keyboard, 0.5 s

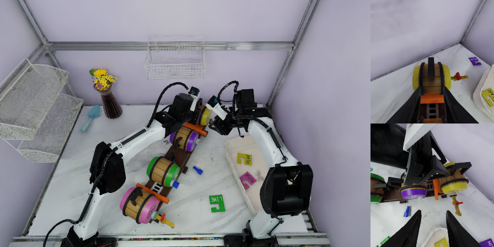R 122 654 547, -55 69 47, 59 -7 80, 43. L 42 670 636, 41 50 76, 88 1 -48, 40. Camera 884, 0 77 64, 100 0 0

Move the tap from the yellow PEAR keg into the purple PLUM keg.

R> d28 r2 w52 q2 l1 L> r1 w1
